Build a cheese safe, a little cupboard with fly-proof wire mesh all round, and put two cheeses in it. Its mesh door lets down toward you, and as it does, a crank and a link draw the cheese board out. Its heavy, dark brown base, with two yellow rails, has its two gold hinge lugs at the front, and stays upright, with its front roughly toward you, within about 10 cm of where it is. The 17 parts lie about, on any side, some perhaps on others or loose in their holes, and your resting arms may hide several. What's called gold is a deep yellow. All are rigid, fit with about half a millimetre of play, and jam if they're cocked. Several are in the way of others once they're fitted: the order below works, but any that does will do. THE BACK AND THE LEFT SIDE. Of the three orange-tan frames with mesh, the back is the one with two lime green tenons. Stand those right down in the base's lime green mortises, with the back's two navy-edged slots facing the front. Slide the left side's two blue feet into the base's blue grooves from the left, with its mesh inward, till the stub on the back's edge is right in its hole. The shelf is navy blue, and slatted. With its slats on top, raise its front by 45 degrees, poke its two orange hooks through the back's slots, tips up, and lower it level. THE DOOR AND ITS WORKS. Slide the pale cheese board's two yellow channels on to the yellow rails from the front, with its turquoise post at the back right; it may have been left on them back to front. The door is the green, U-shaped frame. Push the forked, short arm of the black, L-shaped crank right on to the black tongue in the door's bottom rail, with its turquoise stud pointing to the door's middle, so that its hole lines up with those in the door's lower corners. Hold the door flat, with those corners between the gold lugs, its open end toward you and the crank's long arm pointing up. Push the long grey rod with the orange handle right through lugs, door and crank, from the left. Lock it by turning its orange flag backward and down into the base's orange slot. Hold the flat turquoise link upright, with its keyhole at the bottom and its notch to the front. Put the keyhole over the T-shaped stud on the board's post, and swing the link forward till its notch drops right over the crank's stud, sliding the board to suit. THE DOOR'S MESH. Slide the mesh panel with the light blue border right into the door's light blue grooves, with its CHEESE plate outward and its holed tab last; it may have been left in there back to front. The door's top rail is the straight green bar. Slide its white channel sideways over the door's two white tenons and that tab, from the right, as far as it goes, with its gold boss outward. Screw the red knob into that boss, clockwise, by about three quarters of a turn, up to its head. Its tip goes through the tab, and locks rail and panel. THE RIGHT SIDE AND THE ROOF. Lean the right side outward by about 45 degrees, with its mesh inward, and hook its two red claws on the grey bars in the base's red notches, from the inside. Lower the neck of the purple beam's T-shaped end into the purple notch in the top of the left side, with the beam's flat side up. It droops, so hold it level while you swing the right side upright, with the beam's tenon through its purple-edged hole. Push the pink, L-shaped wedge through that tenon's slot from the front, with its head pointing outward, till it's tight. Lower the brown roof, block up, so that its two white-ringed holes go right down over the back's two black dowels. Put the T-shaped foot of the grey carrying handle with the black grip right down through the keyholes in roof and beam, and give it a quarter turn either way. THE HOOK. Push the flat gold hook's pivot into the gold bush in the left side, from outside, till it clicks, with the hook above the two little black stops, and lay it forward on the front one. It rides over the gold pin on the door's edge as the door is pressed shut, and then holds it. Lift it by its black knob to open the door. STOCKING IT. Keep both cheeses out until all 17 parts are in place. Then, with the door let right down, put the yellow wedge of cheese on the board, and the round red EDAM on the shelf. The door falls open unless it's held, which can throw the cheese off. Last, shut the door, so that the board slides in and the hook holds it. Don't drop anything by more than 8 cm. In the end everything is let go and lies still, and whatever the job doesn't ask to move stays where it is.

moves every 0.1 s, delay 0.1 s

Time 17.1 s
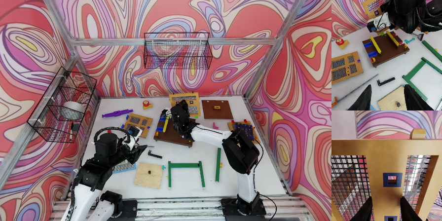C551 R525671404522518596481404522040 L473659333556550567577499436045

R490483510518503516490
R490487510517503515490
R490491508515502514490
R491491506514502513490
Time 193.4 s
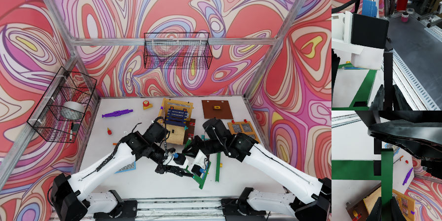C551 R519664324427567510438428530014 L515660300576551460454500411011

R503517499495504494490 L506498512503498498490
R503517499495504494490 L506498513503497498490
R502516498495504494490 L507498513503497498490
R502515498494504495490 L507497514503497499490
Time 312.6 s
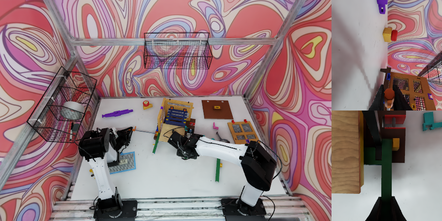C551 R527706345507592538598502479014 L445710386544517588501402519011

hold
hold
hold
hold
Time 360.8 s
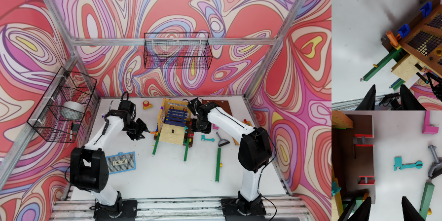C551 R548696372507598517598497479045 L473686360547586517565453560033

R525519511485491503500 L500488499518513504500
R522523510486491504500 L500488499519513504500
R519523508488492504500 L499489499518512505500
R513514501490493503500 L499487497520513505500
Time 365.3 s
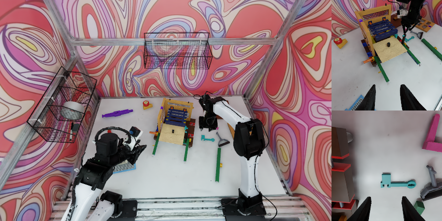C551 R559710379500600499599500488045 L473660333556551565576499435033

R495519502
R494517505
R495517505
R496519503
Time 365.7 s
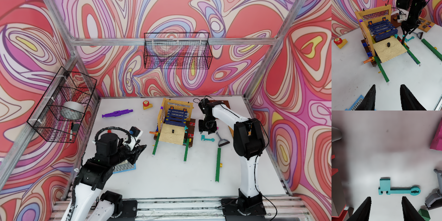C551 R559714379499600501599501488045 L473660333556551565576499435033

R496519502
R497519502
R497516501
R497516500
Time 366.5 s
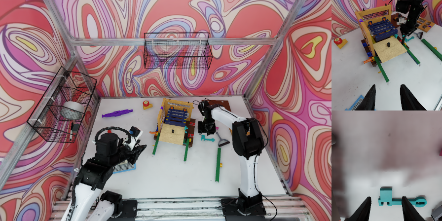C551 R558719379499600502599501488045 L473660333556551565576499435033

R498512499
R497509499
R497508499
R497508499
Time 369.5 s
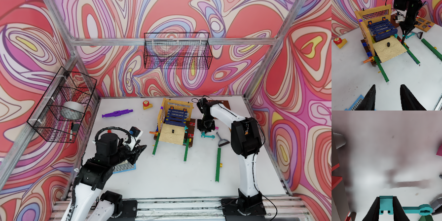C551 R557714380500600499599500488019 L473660333556551565576499435033

R502484496
R501484498
R501485500
R500489501
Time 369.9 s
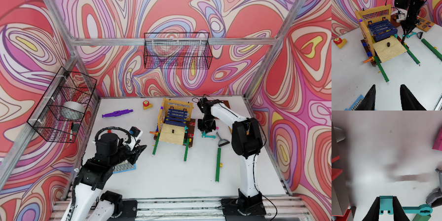C551 R558711379500600499599500488019 L473660333556551565576499435033

R500495501
hold
hold
hold
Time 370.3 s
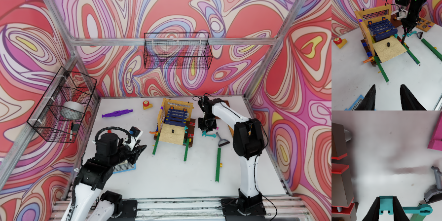C551 R557710379499600500599501488019 L473660333556551565576499435033

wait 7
R499498501503504506490
R497495502507509512490
R494491503510512517490
R492484508513514520490
R488482513514514522490
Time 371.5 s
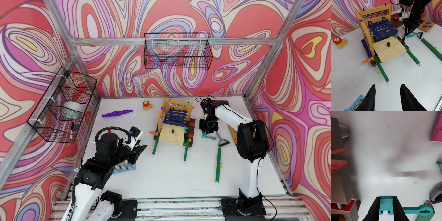C551 R558710377491600503598510481019 L473660333556551565576499435033

R486484513514514523490
R485485512513513524490
R485485512513512524490
R485482514514511525490
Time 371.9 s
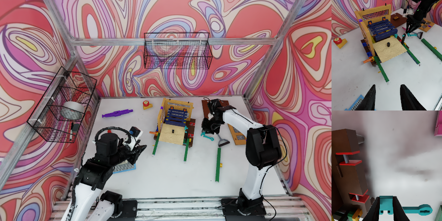C551 R555706377470594517589534469019 L473660333556551565576499435033

R484480515515510526490
R484478515515509527490
R484477516515508528490
R483475516515506528490
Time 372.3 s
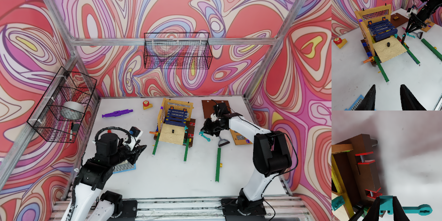C551 R553704377455585528577553464019 L473660333556551565576499435033

R483474516515504528490
R483472515515502529490
R483470514515501529490
R484468513515499529490
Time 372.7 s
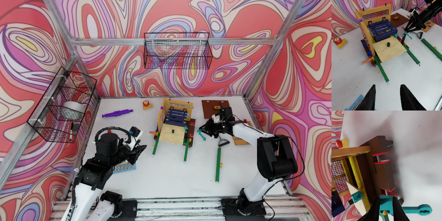C551 R550701378438569538559573464019 L473660333556551565576499435033

R483465512516497529490
R483463512517495529490
R484463510517493529490
R484464508516490528490
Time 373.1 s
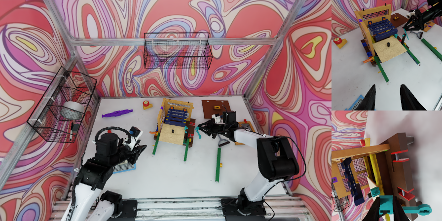C551 R547695380423547544537588471019 L473660333556551565576499435033

R484468506515488527490
R484471504514485524490
R485470501515483523490
R484468499516480520490
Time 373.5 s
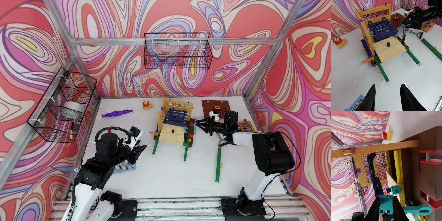C551 R542688382411522540515597481019 L473660333556551565576499435033

R484466497517477518490
R488470497515482512490
R493476496513488507490
R496485495509493503490
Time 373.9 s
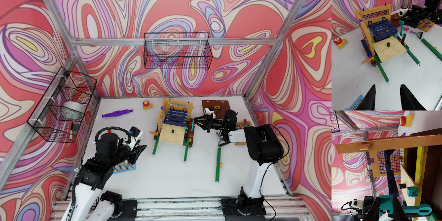C551 R538682382403504526501600490019 L473660333556551565576499435033

R498492498507496502490
R499495500506498501490
R499498501505499501490
hold
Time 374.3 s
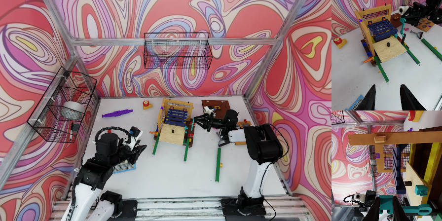C551 R538679381402500521499600496019 L473660333556551565576499435033

hold
hold
hold
hold
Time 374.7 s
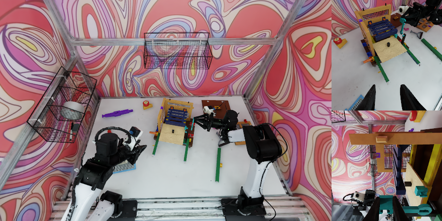C551 R538679381402499521499600498019 L473660333556551565576499435033

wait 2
R498504501
R496506501501500499490
R494508501
R495506501
R492504501
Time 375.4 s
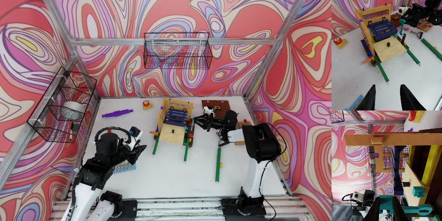C551 R537681381402499520499600497019 L473660333556551565576499435033

R491502502
R489502503503501500490
R491502503503501500490
R494502503
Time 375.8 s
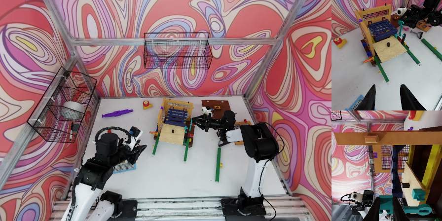C551 R535682382402499519499600498019 L473660333556551565576499435033

R497500502
R498498502
R498498502
R498499501
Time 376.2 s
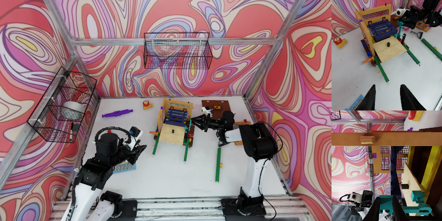C551 R534682382402499520499600498019 L473660333556551565576499435033

R498499501
hold
hold
hold
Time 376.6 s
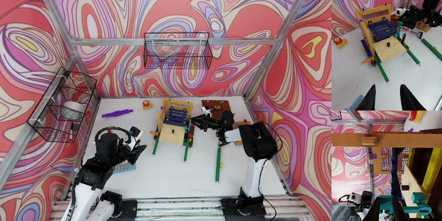C551 R534682382402499521499600500019 L473660333556551565576499435033

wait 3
R499500500
R498500500
R497500500
R497500501
R497500501
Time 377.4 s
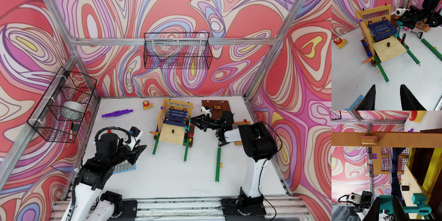C551 R533682382402499520499600500019 L473660333556551565576499435033

R497500502
R497500502
R496500502500501500490
R496501502
R496501502
R496500502
R496501502
R496501502
R496501502
R496500502
R496500502
R496500502
R501501503
R504502503
R506502503
R505501503
R505501503
R503501502
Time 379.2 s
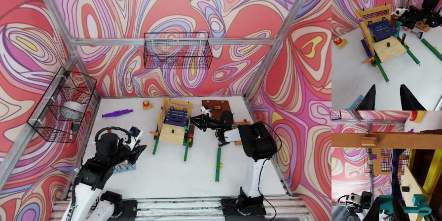C551 R533682383402499521499600500019 L473660333556551565576499435033

R501501501
R500501501
R499501502
R498501502
R498501502
R497501503
R496501503
R495501503
R494501503
R494501503
R495501503
R495501503
R495501503
R495501502
R501503500
R502503500
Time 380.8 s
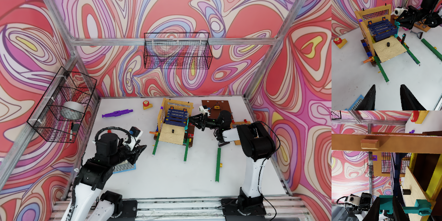C551 R531682383402499521499600501019 L473660333556551565576499435033

R502503500
R502503500
R502503500
R502502500
R502502500
R502501500
R502501500
R502501500
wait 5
R500501499
hold
hold
hold
hold
R499500499
R498499498500500501490
R498499498
hold
R502500500
R504500500500501501490
R503500500
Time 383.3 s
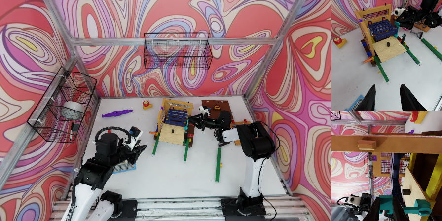C551 R531682383402499521499600500019 L473660333556551565576499435033

hold
hold
hold
hold
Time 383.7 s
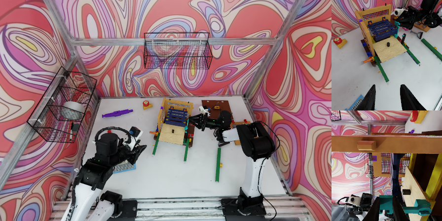C551 R531682383402498521498600500019 L473660333556551565576499435033

hold
hold
hold
hold
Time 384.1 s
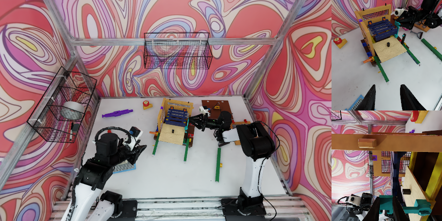C551 R531682383402498521498600501019 L473660333556551565576499435033

hold
R498499496506500498490
R496498491512500496490
R495498487518500495490
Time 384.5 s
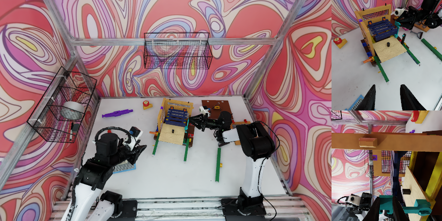C551 R531682382402498521499600504019 L473660333556551565576499435033

R495499487520501494490
R496499486521500494490
R495499486521500494490
R495500486522500493490
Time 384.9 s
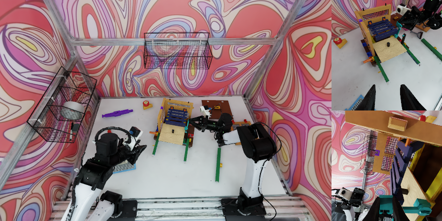C551 R531681379403497522502597522019 L473660333556551565576499435033

R495501486522500493490
R495502487520500494490
R496502488519499494490
R496502490515500495490
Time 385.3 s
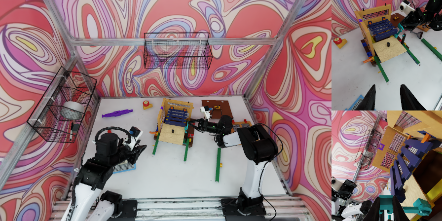C551 R530681376402497522507590543019 L473660333556551565576499435033

R496502490515500495490
R496503490515500495490
R496502491513500495490
R497502494508500497490
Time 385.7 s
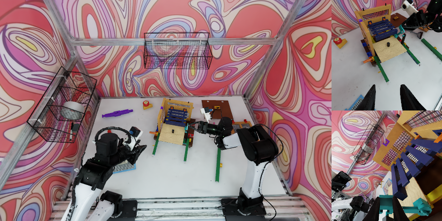C551 R529681373402497521510580559019 L473660333556551565576499435033

R498501496503500498490
R498501498
R498500498
R498500498
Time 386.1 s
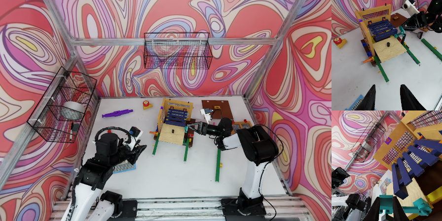C551 R529682372402497521511578562019 L473660333556551565576499435033

R498500498
R498500499
R498500499
R498500499
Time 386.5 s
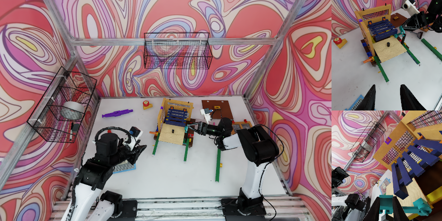C551 R529682372402498521512578562019 L473660333556551565576499435033

hold
hold
hold
R499501498
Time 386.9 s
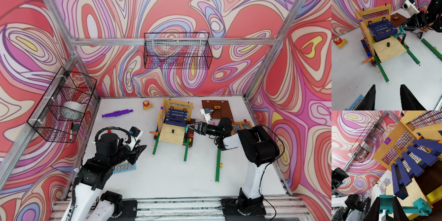C551 R529682372402498522512578561019 L473660333556551565576499435033

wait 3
R499501498502500499490
R499502497505500499490
R499503497507500498490
R499503497508499498490
R499503497509499498490
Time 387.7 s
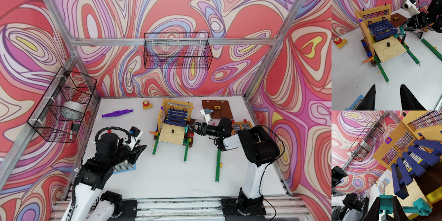C551 R528682372402498522513575565019 L473660333556551565576499435033

R499504497509499498490
R499504496510500497490
R499504496510500497490
R500504497510500497490
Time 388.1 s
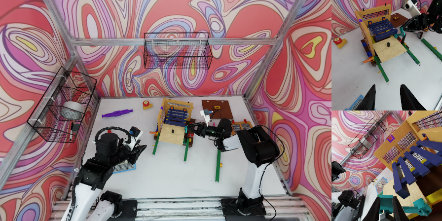C551 R528682371402498521514569571019 L473660333556551565576499435033

R500504497509500498490
R500504497509500498490
R500504497509500498490
R500503498507500499490
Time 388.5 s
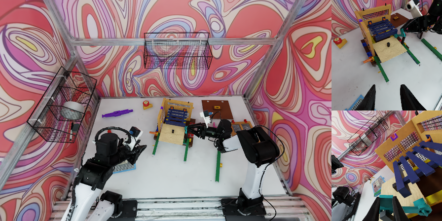C551 R528683369402499521516562577019 L473660333556551565576499435033

R500503499505500499490
R500502500
R501502501
R501502501
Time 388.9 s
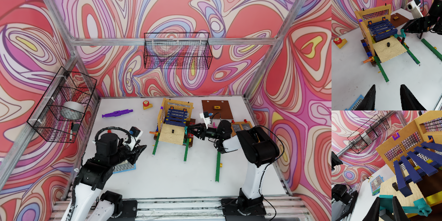C551 R528683369402499521516559579019 L473660333556551565576499435033

R501501501
hold
hold
hold
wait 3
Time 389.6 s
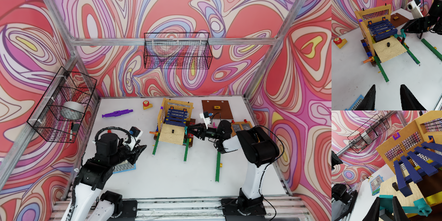C551 R528683369402499521516558580019 L473660333556551565576499435033

hold
hold
hold
R500501501499500500527
